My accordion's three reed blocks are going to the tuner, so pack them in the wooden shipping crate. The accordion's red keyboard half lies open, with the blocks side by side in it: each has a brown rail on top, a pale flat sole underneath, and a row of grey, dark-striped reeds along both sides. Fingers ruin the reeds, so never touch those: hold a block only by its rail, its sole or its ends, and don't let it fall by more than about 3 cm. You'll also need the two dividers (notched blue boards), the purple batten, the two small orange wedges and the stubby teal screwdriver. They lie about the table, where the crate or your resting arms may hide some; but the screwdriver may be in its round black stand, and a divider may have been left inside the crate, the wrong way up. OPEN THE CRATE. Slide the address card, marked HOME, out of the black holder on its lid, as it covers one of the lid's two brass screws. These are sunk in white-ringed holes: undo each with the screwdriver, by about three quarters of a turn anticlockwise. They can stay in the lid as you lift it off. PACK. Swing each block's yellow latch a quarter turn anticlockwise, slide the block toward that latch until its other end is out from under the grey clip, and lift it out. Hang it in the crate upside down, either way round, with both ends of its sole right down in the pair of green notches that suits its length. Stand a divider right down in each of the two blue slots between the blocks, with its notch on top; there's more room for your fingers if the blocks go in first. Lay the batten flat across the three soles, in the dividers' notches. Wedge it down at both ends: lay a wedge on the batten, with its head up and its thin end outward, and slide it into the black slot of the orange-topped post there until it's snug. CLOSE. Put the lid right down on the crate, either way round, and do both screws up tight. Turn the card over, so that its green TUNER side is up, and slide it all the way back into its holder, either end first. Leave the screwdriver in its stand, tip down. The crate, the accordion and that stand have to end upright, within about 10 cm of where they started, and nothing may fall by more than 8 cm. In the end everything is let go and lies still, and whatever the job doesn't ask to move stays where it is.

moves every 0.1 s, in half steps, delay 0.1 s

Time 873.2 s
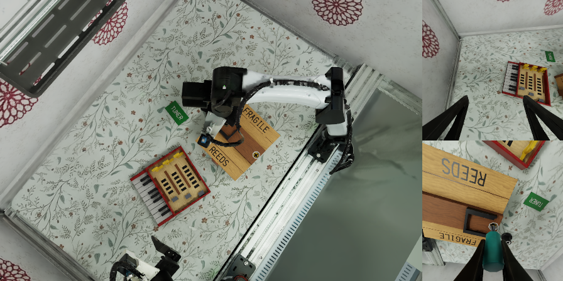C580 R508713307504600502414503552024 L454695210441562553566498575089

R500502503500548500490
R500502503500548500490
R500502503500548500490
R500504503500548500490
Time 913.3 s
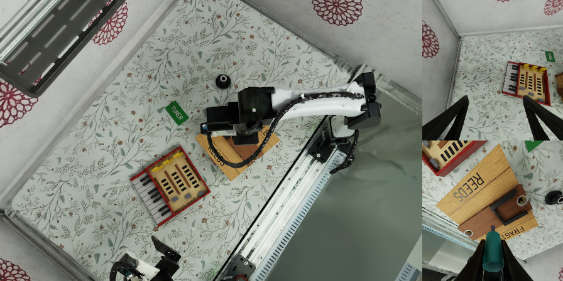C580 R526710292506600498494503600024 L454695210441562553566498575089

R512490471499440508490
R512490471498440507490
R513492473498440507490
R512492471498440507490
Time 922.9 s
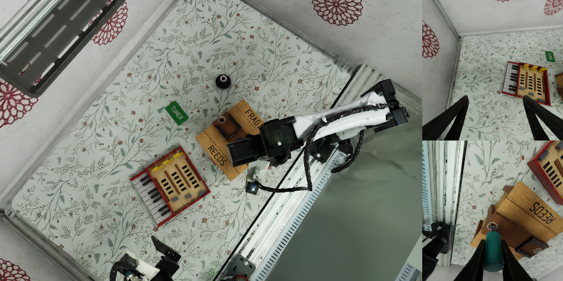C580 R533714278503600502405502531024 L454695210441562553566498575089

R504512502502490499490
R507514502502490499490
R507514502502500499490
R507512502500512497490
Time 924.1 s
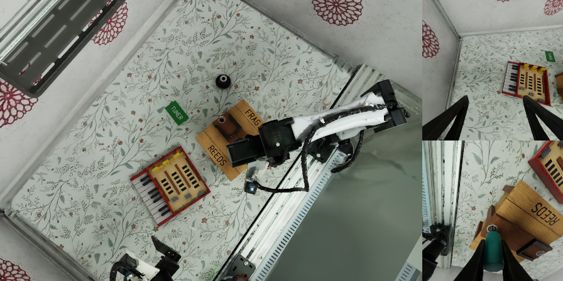C580 R532716278503600502405502532024 L454695210441562553566498575089

R507506502
R507506502
R506506500
R506506500
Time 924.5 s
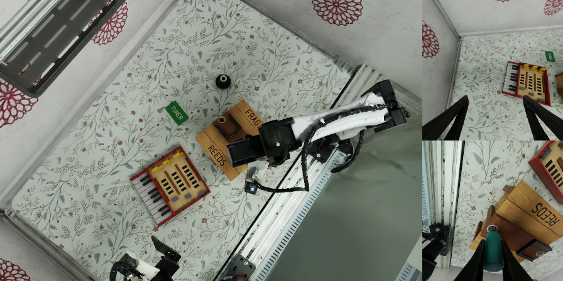C580 R533716278503600502405502531024 L454695210441562553566498575089

R504506502
R504506502
R504506502
R504506502
R505506503
R503504503
R503504503
R504504502
R504500502
R505496503
R505492503
R505490503
R505486503
R505484503
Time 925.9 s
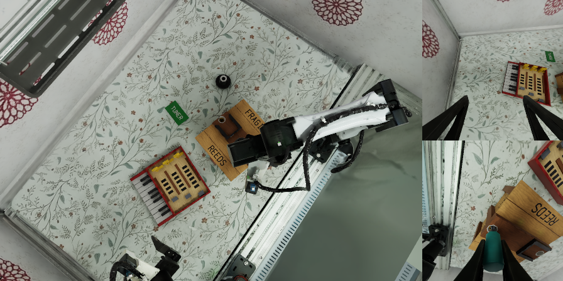C580 R533716278502600502405501531024 L454695210441562553566498575089

R505480503
R500476500
R500476500
R500478500
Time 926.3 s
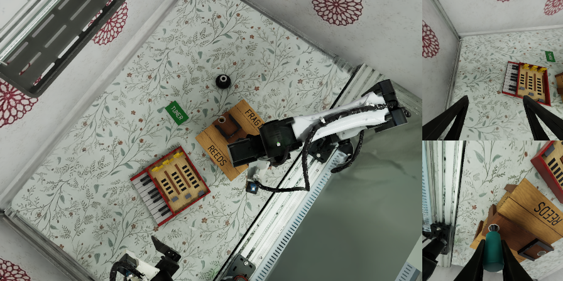C580 R534716278504600503405503531024 L454695210441562553566498575089

R497478500
R497478500
R499480498
R499488498
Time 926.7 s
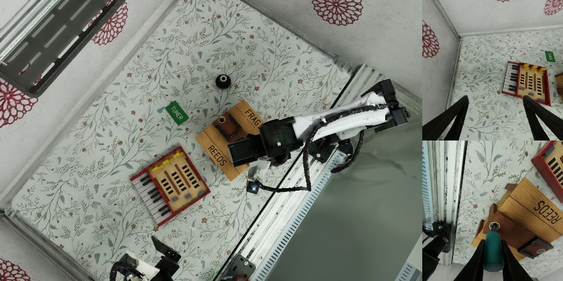C580 R534714278505600503405504531024 L454695210441562553566498575089

R495492497
R490494498
R490496498
R493498498
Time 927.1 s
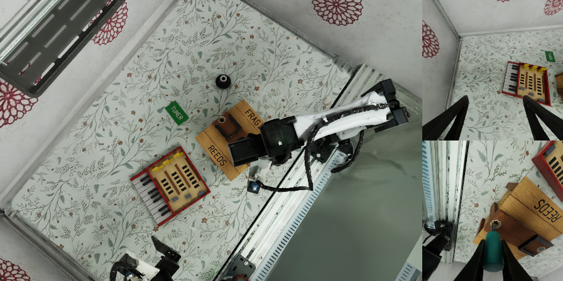C580 R534713278505600503405504531024 L454695210441562553566498575089

R495498497
R495498497
R493498498
R494498500
hold
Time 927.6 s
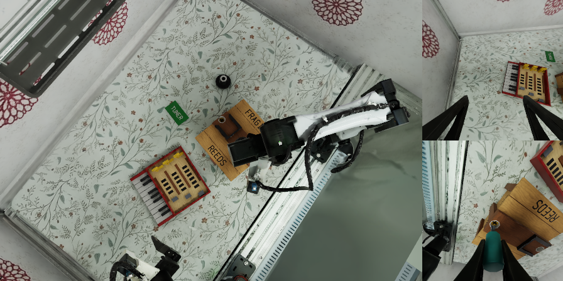C580 R534713278504600503405503531024 L454695210441562553566498575089

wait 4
R500500500
R497502500
R497504500
R499506498
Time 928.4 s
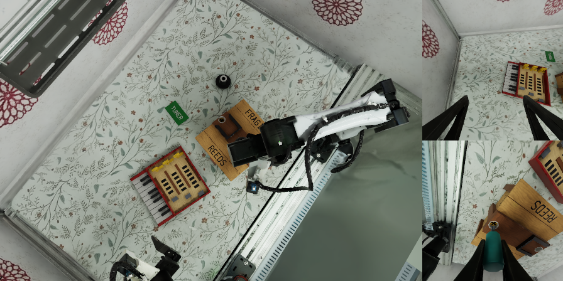C580 R533713278503600503405502531024 L454695210441562553566498575089

R500508500
R502510499
R503512500500498497490
R504512502500494497490
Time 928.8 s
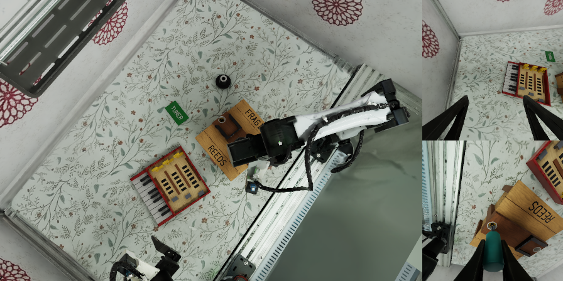C580 R532713278502600502405501531024 L454695210441562553566498575089

R507514502500492497490
R507516502502490496490
R508516501502490496490
R510516502502490496490
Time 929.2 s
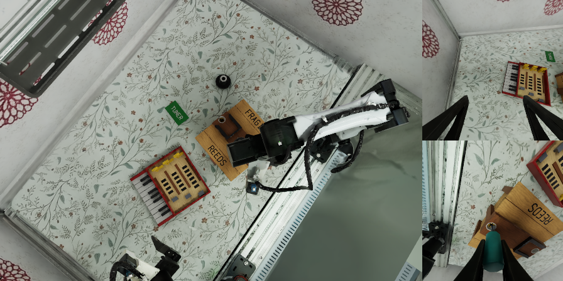C580 R532714278501600502404501528024 L454695210441562553566498575089

R508516503500502494490
R508516503500516494490
R508516503500526494490
R510516502500534494490
